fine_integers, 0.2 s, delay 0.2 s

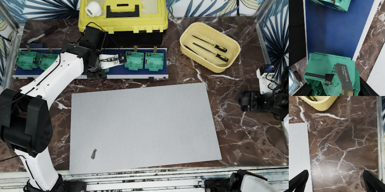R 282 -375 149, 43 -1 -90, -1 -100 1, 92. L 451 177 99, 41 1 -91, -90 -17 -41, 69. Camera -4 6 871, 39 -1 -92, -2 -100 0
28173,-37511,14885,30543,-137,6990,9233,45137,17698,9916,-21601,18152,-4555,6876

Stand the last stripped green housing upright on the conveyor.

28190,-37513,14913,30538,-137,7006,9280,46718,19642,10048,-20245,20155,-1674,5708
